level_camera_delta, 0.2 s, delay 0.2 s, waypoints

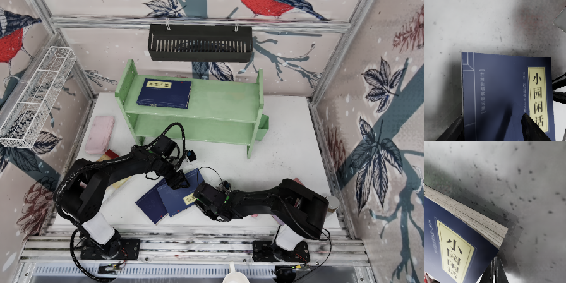R -27 965 332, -42 85 32, 66 53 -54, 0. L -96 924 419, 54 84 0, 42 -27 -87, 60. Camera 978, 1 84 55, 100 -2 0

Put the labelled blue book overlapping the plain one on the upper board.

R508508499499501496500 L507466472484503496499
